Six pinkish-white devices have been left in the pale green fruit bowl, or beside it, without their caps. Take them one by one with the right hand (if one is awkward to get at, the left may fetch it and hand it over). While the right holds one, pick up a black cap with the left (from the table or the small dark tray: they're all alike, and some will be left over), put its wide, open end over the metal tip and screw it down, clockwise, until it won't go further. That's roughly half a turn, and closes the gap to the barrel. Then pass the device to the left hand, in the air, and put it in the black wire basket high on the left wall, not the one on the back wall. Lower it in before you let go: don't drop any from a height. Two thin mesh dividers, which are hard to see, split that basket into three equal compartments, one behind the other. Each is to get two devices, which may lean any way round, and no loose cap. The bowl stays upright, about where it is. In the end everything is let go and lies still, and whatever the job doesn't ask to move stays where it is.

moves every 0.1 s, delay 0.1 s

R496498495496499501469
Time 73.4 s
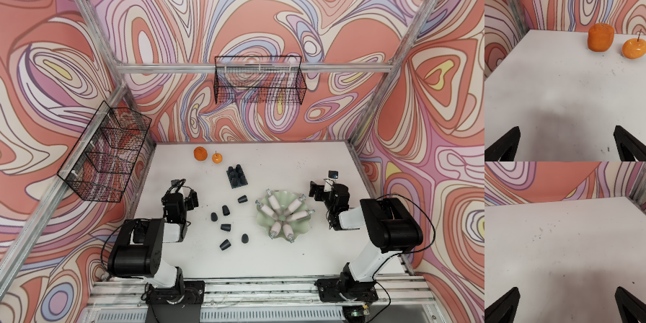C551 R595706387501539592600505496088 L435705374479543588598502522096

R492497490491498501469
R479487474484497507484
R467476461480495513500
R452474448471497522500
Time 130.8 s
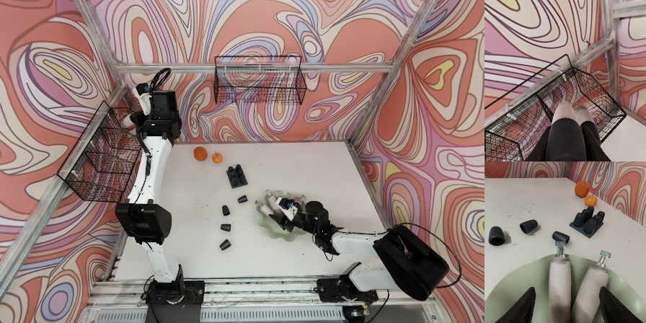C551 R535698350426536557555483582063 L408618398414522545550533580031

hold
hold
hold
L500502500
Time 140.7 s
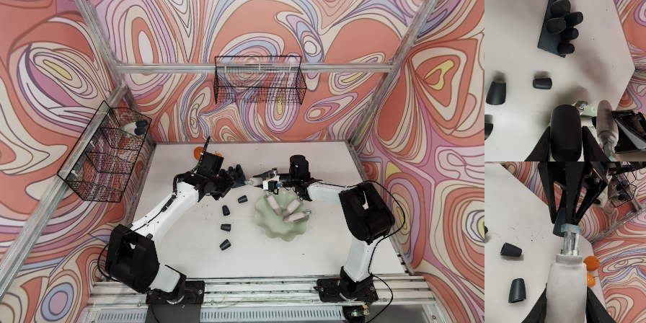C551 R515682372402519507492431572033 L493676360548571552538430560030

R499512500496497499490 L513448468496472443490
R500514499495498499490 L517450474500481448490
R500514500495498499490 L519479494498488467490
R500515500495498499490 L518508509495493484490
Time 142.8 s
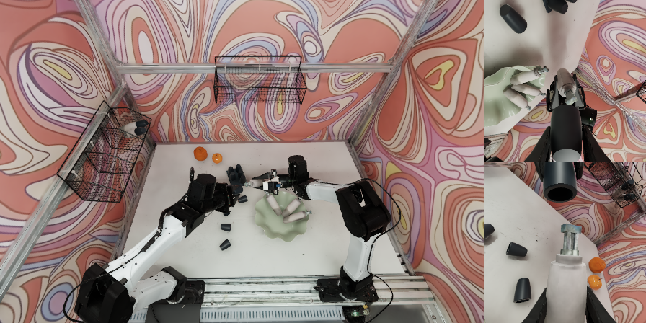C551 R515685372402520504490434574033 L502671356562551559490429570031

L515503517497502502500
L510507510497501502500
L505504506
L504499504
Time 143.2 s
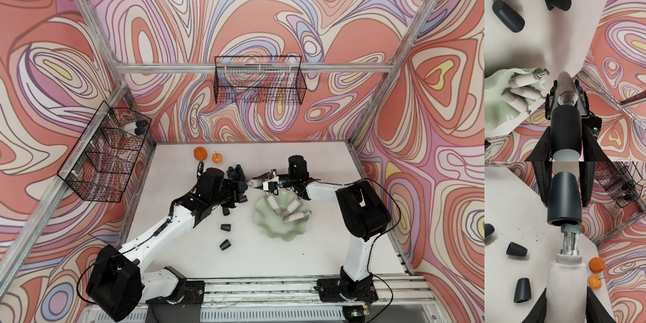C551 R515685372402520504490434574033 L505674359562554557493432573031

L503496504
L503496504
L503496505
L503496505
L503496504
L502497502
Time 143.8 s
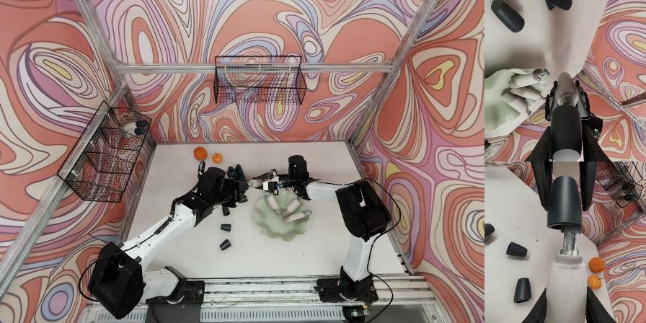C551 R515685372402520504490434574033 L506673360562554557493432573031

hold
hold
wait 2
L505507503497501501500
L511513505495503502500
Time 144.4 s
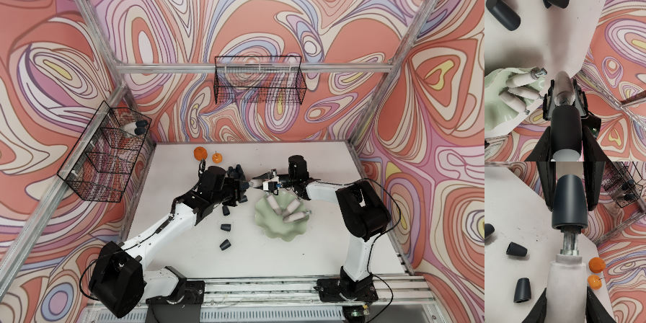C551 R515685372402520504490434574033 L507673361562555556493432573031

L511517505491504502500
L508519501487505502500
R497499500499501500490 L505515499488505501500
R493499499498502499490 L505514499489505501500
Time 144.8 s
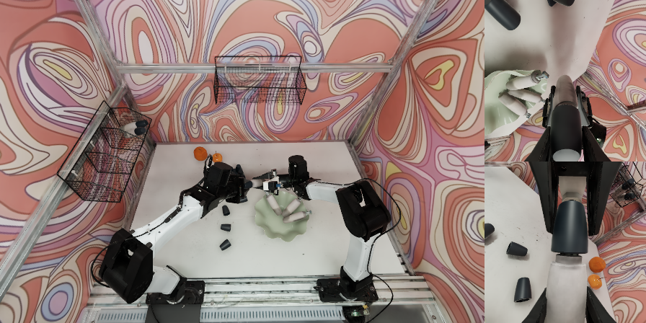C551 R516685373402521505490434575033 L510676364562559552496436577031

R493499498 L504513496493506501500
R492499496 L503511495496506502500
R491496491499496500490 L500506492510515509500
R490493489500494500490 L499502489523524516500
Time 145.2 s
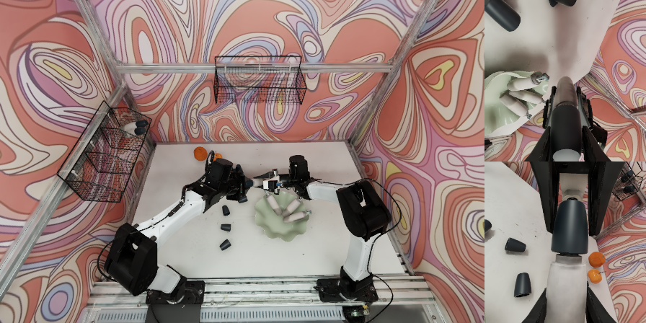C551 R516686374403522507491436576033 L510677366562561550501436577031

R490496488498493499490 L499503489537536526500
R489498487497492499490 L499504488547545533500
R492498490496493499490 L499504489551549536500
R495498493496494499490 L499505490552551538500
